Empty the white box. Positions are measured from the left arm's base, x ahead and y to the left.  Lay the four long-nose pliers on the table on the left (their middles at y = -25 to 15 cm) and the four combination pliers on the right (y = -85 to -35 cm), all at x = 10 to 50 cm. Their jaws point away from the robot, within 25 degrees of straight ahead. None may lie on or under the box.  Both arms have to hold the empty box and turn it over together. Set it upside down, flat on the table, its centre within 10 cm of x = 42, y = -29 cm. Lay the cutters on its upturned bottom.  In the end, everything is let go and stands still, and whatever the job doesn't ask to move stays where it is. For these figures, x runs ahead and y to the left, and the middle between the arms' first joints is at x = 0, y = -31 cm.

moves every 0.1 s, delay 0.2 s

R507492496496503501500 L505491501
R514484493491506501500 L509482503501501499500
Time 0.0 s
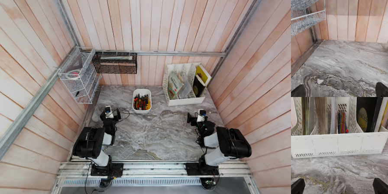C551 R598700370496516599600501504090 L437695377483510598599502517091

R528467486483513502500 L520483507495502498492
R538463483473518504500 L527487513489502497492
R545471476462522506500 L545500521476503496484
R549485468451525509500 L556514523464503495488
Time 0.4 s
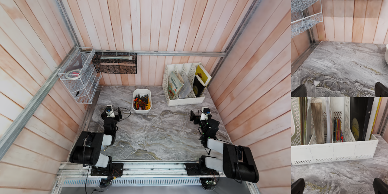C551 R604683368504514599600501496090 L443689378487511599599501513084

R547493462449524510500 L565518523456503495482
R544489458453524510500 L565522518451502496487
R533492460462519508500 L564530513447502497482
R520507465468514507500 L562535507446502498487
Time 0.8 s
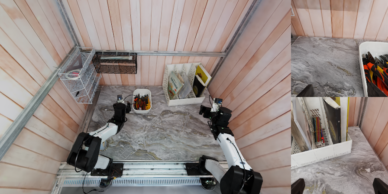C551 R618669365522543587597503475090 L468683390498538592600496503063

R507524471475508506500 L558536500448503498484
R502521480483505505500 L554534495451504498490
R501509487492503503500 L544530489457503498489
R502499494497502501500 L536525486463503499493
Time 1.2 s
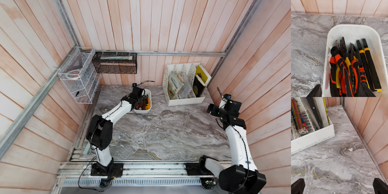C551 R622670357527565571593501464090 L491688400504573568600494500044

R502494497 L527521483470502500492
R502493499 L523517484476501500495
R502493500 L516515484481501501495
R501496500 L512513486485500501500
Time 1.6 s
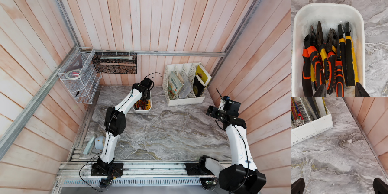C551 R622671356527568569593501463090 L504692402508588547600492498035

L506511486488500502500
L502509488490500502500
L500508489492500502500
L499507491494500501500
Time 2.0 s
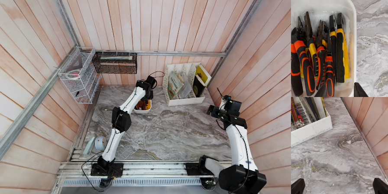C551 R623670356527567569593501463090 L508693400508592539600492498033

L499507492495500501500
L499506494496500501500
L499506494496500501500
L500505496
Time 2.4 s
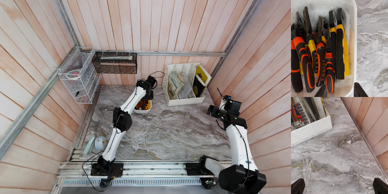C551 R623670356527567569593501463090 L507693399508593536600492498033

L500504498
hold
hold
hold
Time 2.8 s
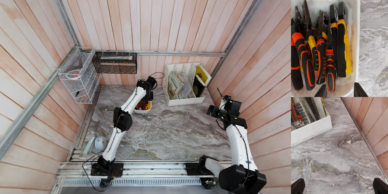C551 R623670356527567569593501463090 L507695398507594533600493499033

hold
L501501502
L501503503
L501507504
L500511506
L500516509501500499500
L500522510
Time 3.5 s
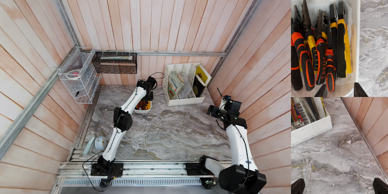C551 R623670356527567569593501463090 L507696398507594534600493499033

L500525512501500498500
L501522516502501497500
L500521517503501497500
L499520518503500498500
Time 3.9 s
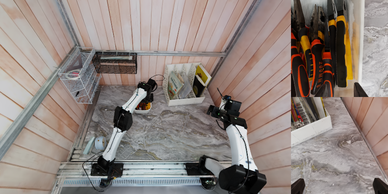C551 R623670356527567569593501463090 L508703399508595531600492498033

L498522514
L499520513
L498517510
L497514509
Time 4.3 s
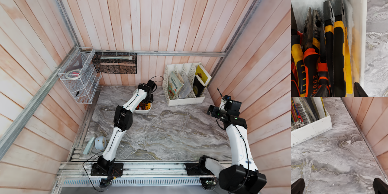C551 R623670356527567569593501463090 L509708402509594533600490499033

L496511507
L495509506
L495507505
L494507504
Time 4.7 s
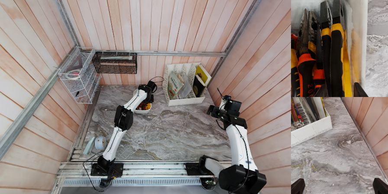C551 R623670356527567569593501463090 L510710404510594534599490499033

L494507504
L495507503
L497504502
hold
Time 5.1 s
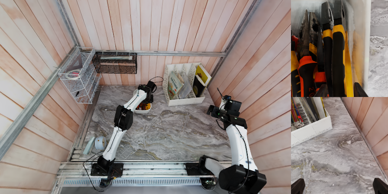C551 R623670356527567569593501463090 L509711404509594534600490499033

hold
hold
L500500500500500500467
L500500500500500500467
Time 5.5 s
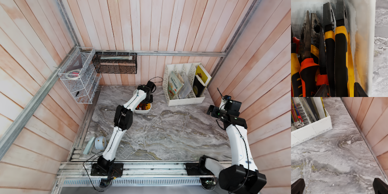C551 R623670356527567569593501463090 L508712405510594534600490498033

L501501499499500499484
L501500498499500499485
L501500498499500499485
hold
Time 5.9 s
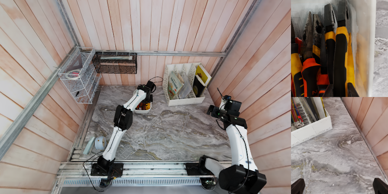C551 R623670356527567569593501463090 L508711405509593534600491498016

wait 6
L500484499503500499490
L501468499506500499490
L500456499508500499490
L500444499510499499490
L500432499512499499490
L500421501514499499490
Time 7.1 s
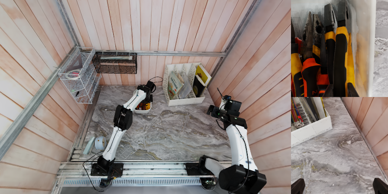C551 R623670356527567569593501463090 L508711405509593535600491498016

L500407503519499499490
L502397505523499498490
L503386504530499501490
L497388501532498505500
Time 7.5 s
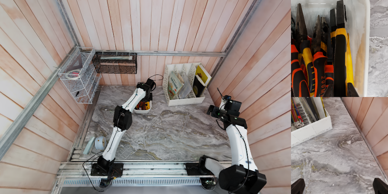C551 R623670356527567569593501463090 L508698405509591540600491498000

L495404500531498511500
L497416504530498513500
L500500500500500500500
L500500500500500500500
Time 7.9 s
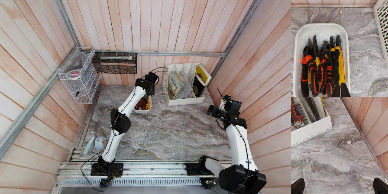C551 R623670356527567569593501463090 L509674405505579561600497495000

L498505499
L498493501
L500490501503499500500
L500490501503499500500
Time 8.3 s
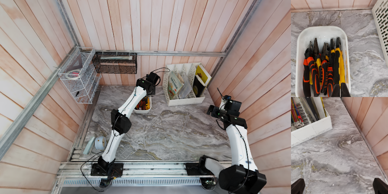C551 R623670356527567569593501463090 L510676404506580559600497494000

L500490500503499500500
L500490500503499500500
L500490501503499500500
L499490501503499500500
L499492501503499500500
L498496501
L499497500
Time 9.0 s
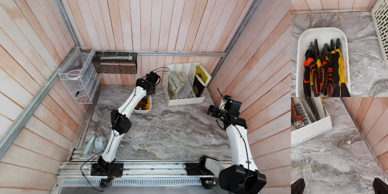C551 R623670356527567569593501463090 L509674405506579561600497494000

L500497500
L500497500
L501497500
L501497499
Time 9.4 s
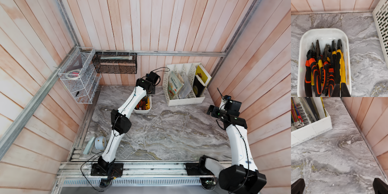C551 R623670356527567569593501463090 L509675405505579561600498495000

L501496499
L501495499
L501493499
L501493499
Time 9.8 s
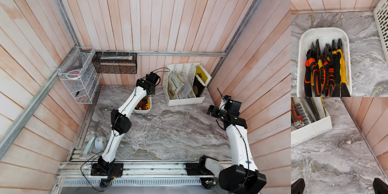C551 R623670356527567569593501463090 L509675405505579561600498495000

L500495500
L500497500
hold
hold
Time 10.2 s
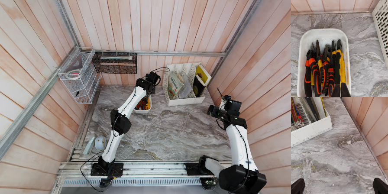C551 R623670356527567569593501463090 L509674405505579561600498495000

hold
L498508500496501498514
L496517498492501497508
L494534496484503494516
L490549494477504492510
L487557493473504492515
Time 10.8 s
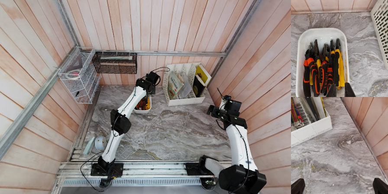C551 R623670356527567569593501463090 L510675404508580559600494493011

L490563492472505493509
L496560490475505495510
L499553487479505497507
L501541488484505498506
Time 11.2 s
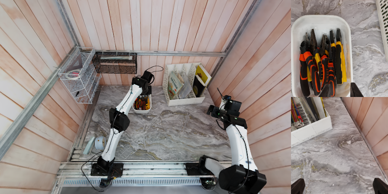C551 R623670356527567569593501463090 L505685404516589543599485495027

L499535491487504498500
L497534492488503500500
L496533493489503501500
L497529495491502501500
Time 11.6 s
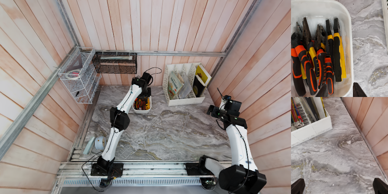C551 R623670356527567569593501463090 L506689403519591537598482494031

L497529494491502502500
L497528495491502502500
L497527495492502502500
L497525496492502502500
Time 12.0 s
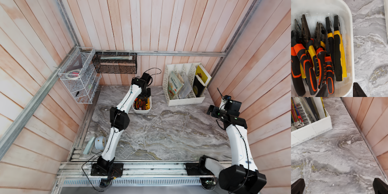C551 R623670356527567569593501463090 L506689402520591536598481493031

L497518497494501501500
L498509498497500500500
hold
L501494500
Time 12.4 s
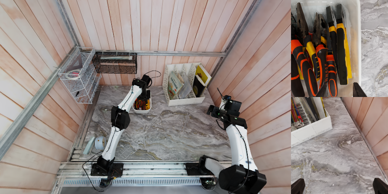C551 R623670356527567569593501463090 L504697401518594528598483494031

L501492501
L501491501
L501492501
L501492501
L501492501
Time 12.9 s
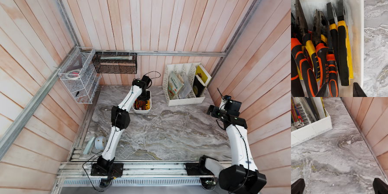C551 R623670356527567569593501463090 L504698401518595527598483494031

L501491501
L501493500
L501495500
L501497500
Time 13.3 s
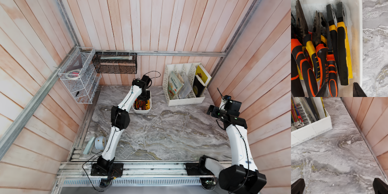C551 R623670356527567569593501463090 L504697401519594528598483494031

hold
hold
hold
hold
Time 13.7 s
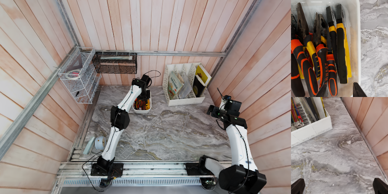C551 R623670356527567569593501463090 L504696401519594529598482493031

hold
L500504500500500501500
L501506500500500502500
L502510500500500504500
L502513500500499506500
L504519500500499508500
L505525500500498510500
L504533502500498511500
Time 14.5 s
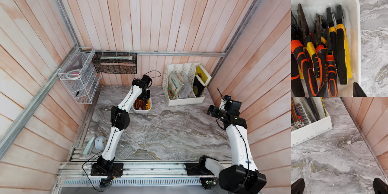C551 R623670356527567569593501462090 L505696401517594531599484493031

L503542504500497512500
L500547505498498510500
L498549507497498508500
L497543508497498506500
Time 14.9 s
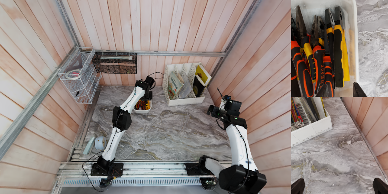C551 R623670356527567569593501462090 L508700401510594534599491494031

L497538508498499505500
L497534505498499504500
L497532504497499504500
L497528502497499504500
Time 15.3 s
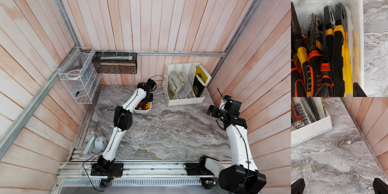C551 R623670356527567569593501462090 L508705403509594534600493494031

L497524502497499504500
L497522502498499504500
L497522501497499504500
L497521501497499504500
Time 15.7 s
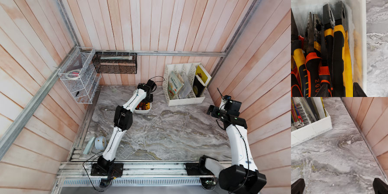C551 R623670356527567569593501462090 L508707403508594534600493494031

L496521501497499504500
L496518500497500503500
L497510499
L499503499
L499503499
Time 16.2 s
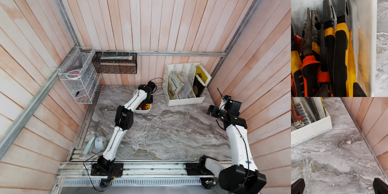C551 R623670356527567569593501462090 L508712403506595532600495495031

L499502499
L499503499
L499502499
L499502499
L499502499
L499502499
L499503499
L499502499
L499502499500500501469
L499502499500500501469
L500502499499500500484
L500501499499499499485
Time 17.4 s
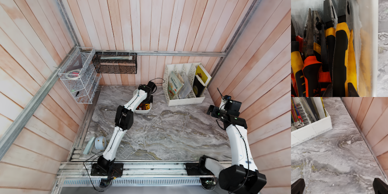C551 R623670356527567569593501462090 L507712404505594533600497494016

L500501498499499499485
L501501498
L501501498
L501501498
L501501498
L501501498
L501501498
L501501498
L501501498
L502496498499500497490
L503492498499500496490
L505485498500500493490
L506478499501500491490
L507470499502500490490
L508462499504500490490
L508452499507499491490
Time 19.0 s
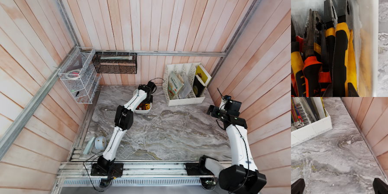C551 R623670356527567569593501462090 L507712404507594532600495495016

L508441499509499492490
L508436500511500493490
L506432503513500493490
L507435505513500493490
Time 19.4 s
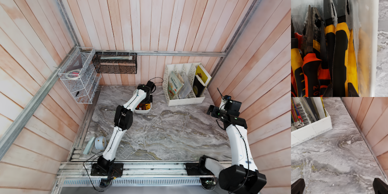C551 R623670356527567569593501462090 L507711402508595530600493497016

L509437506513500493490
L510440507513501492490
L511443508513501492490
L512445508513501492490
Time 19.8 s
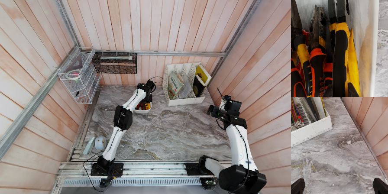C551 R623670356527567569593501462090 L506708402506595531600495497016

L512445508513501491490
L512447508513501491490
L513453509512501491490
L514464509510501492490
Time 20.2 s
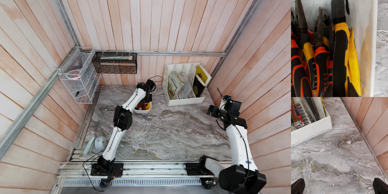C551 R623670356527567569593501462090 L505703401506594533600495497016

L514481508507501494490
L511498505503501496490
L508506503
L507507503
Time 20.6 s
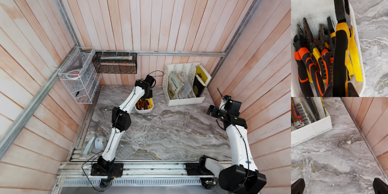C551 R623670356527567569593501462090 L507692403511590541599490496016

L506507502
L505506501
L504506500
L502505499
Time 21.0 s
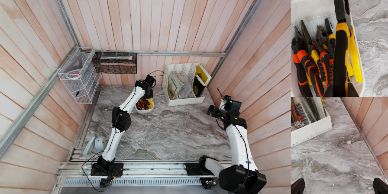C551 R623670356527567569593501462090 L508693404512590542599489496016

L502503498
L501502498
L501502497
L501502497
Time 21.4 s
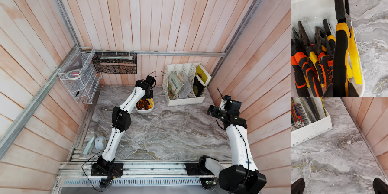C551 R623670356527567569593501462090 L508694405512590542599488496016

L495488496501501500490
L489475495504501500490
L482468494505500501490
L476462495507500502490
L471458498509499502490
L465458501510498504490
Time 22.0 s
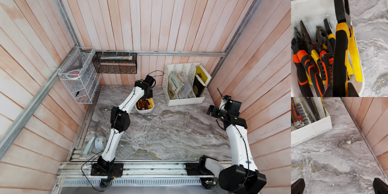C551 R623670356527567569593501462090 L508689402515589544599486494016

L455460502511496509490
L451462502511495512490
L450456502516494516490
L450447502522493519490
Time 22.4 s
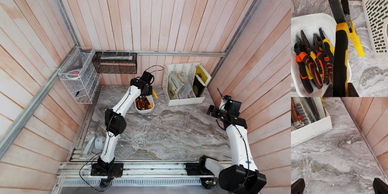C551 R623670356527567569593501462090 L508673400524582552597478489016

L459453504525492523490
L468459508526492525490
L497483503515493520490
L518505497504493515490
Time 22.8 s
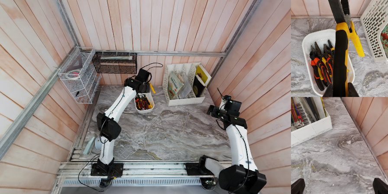C551 R623670356527567569593501462090 L503658398519571568598487486016

L530511486498492508490
L533511479495491504490
L526511468494489502490
L520507464495488499490
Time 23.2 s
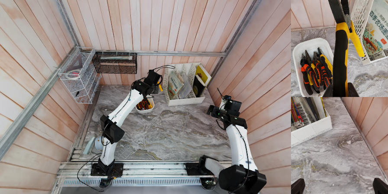C551 R623670356527567569593501462090 L522654390525567570597485479016

L515519460494488499490
L514528459495488498490
L514543459494488498490
L518548463496488497490
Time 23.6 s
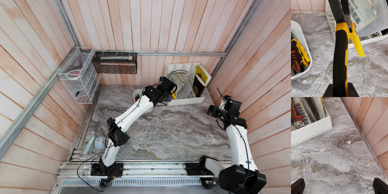C551 R623670356527567569593501462090 L539658371534572561594473479016

L524551468498488495490
L527553470499489494490
L528552470499489494490
L529549470500490493490
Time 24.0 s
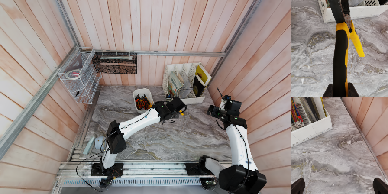C551 R623670356527567569593501462090 L552677349539577551592465483016

L531548471500490493490
L531556471500490494490
L529564476500490496490
L526571481500490498490
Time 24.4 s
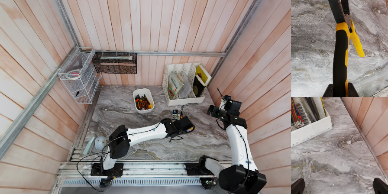C551 R623670356527567569593501462090 L567689329550575544586450486016

L522568502501489501490
L520560521503489503490
L516547543506489505490
L514537557508490506490
